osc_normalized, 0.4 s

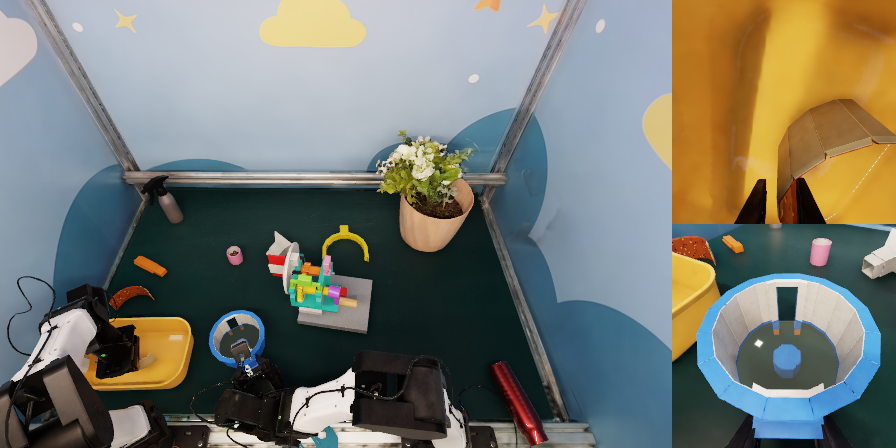R 152 132 58, 75 43 -50, 50 -87 0, 38. L 158 404 47, 0 -1 -100, 97 25 0, 22. Camera -117 -63 898, 63 0 -77, 0 -100 0

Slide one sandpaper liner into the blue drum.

[0.000, 0.000, 0.000, 0.000, 0.000, 0.000, 1.00, 0.000, 0.002, 0.016, 0.005, 0.001, 0.002, 1.00]
